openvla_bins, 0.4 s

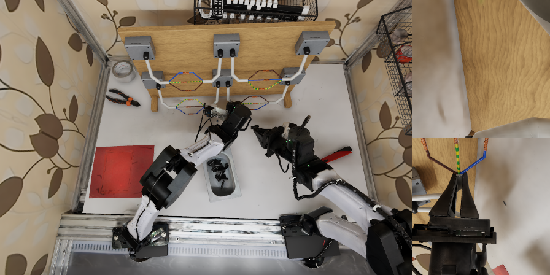R 183 -24 802, -57 -48 66, 9 76 64, 1. L 126 -132 888, 25 -63 73, -1 -76 -65, 10. Camera 886, -1 -32 -95

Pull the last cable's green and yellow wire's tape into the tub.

73 182 100 128 156 102 0 128 128 128 128 128 128 0
